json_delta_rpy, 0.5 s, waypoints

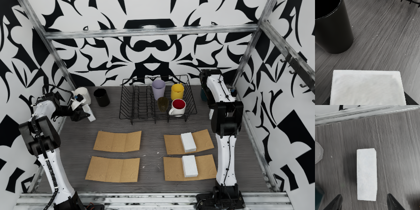R 456 -412 119, -5 -48 -87, -98 18 -5, 56. L 529 356 70, 36 -67 -65, -88 -47 0, 58. Camera -101 -44 868, 62 -3 -78, -9 -100 -3

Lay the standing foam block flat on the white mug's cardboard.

{"right": {"position": {"x": -2.7, "y": -2.8, "z": 1.5}, "rotation": {"roll": -1.1, "pitch": 0.6, "yaw": -0.2}}, "left": {"position": {"x": -2.5, "y": -3.4, "z": 26.1}, "rotation": {"roll": 0.4, "pitch": -0.2, "yaw": 0.6}, "grip": 0.55}}
